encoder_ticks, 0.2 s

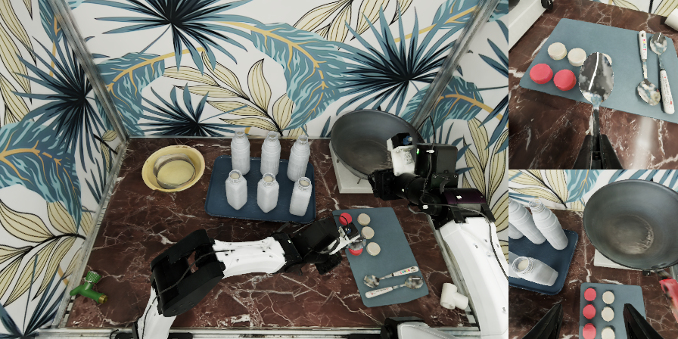R joints 2 68 75 -48 -5 -4, 343 -280 287, 73 11 -67, 14 -99 0, 58. L joints -65 115 77 -2 2 3, 228 -187 91, 28 -70 -66, -93 -37 -1, 9. Camera -97 51 884, 61 -1 -79, 0 -100 1
2072,2823,2906,1504,1997,1997,58,1305,3354,2920,2022,2066,2087,9

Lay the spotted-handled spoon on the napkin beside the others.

2072,2823,2906,1504,1997,1997,58,1281,3442,3044,1976,2060,2085,0
